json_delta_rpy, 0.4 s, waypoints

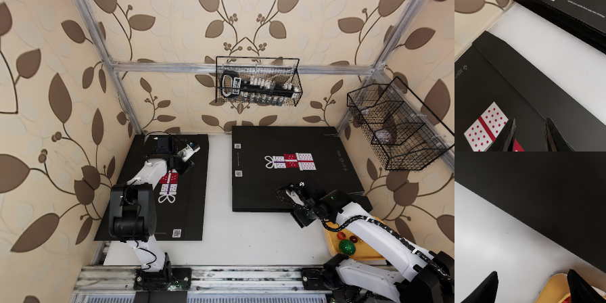R 211 -227 111, 34 -5 -94, 52 -82 23, 72. L 446 244 124, 56 -39 -73, -72 -67 -19, 30. Camera -123 79 885, 64 -1 -77, -1 -100 1

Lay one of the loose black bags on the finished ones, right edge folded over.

{"right": {"position": {"x": 19.9, "y": 51.1, "z": 6.5}, "rotation": {"roll": -5.8, "pitch": -3.5, "yaw": 11.2}}, "left": {"position": {"x": 13.6, "y": -11.8, "z": 12.1}, "rotation": {"roll": 2.1, "pitch": 3.2, "yaw": -10.4}, "grip": 0.24}}
